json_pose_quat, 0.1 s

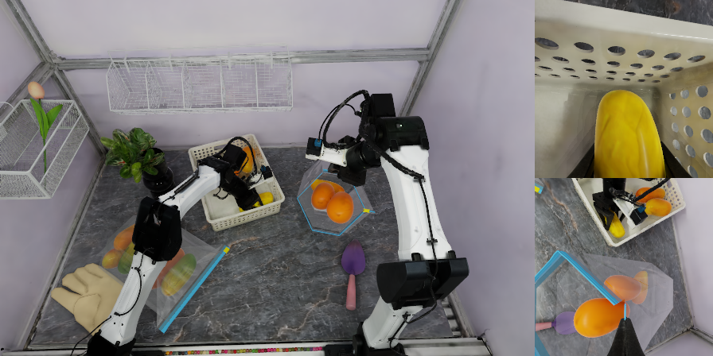R 363 -231 309, 39 37 -84, 92 -24 32, 1. L 465 -40 29, 1 -58 -81, -93 -32 21, 45. Camera -121 -60 875, 63 -1 -77, -3 -100 -1
{"right": {"position": [0.363, -0.231, 0.309], "rotation": [0.015, -0.735, -0.617, -0.281], "gripper": 0.001}, "left": {"position": [0.465, -0.040, 0.029], "rotation": [0.250, 0.792, -0.529, 0.176], "gripper": 0.045}}

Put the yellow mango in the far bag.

{"right": {"position": [0.362, -0.231, 0.309], "rotation": [0.015, -0.735, -0.617, -0.282], "gripper": 0.000}, "left": {"position": [0.476, -0.034, 0.094], "rotation": [0.254, 0.769, -0.534, 0.244], "gripper": 0.040}}
